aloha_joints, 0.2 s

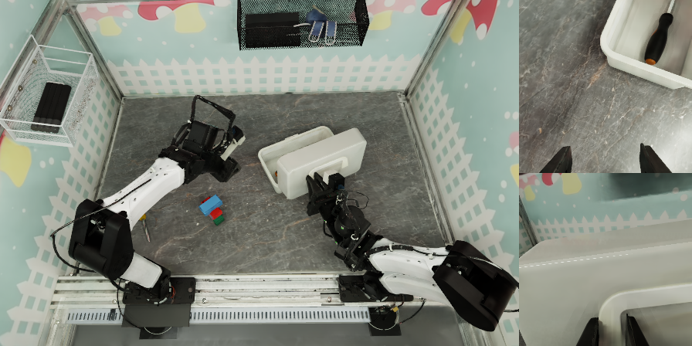R joints 46 60 5 54 24 9, 262 -132 177, 93 37 -2, 36 -92 -13, 19. L joints -27 87 63 -30 12 15, 336 101 143, 43 -43 -79, -70 -71 1, 48. Camera -165 4 948, 50 1 -86, -1 -100 -2
[-0.465, 1.511, 1.097, -0.528, 0.208, 0.261, 0.52, 0.798, 1.055, 0.096, 0.944, 0.426, 0.151, 0.20]

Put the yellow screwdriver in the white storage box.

[-0.400, 1.380, 0.971, -0.497, 0.144, 0.174, 0.60, 0.796, 1.049, 0.094, 0.948, 0.427, 0.153, 0.00]
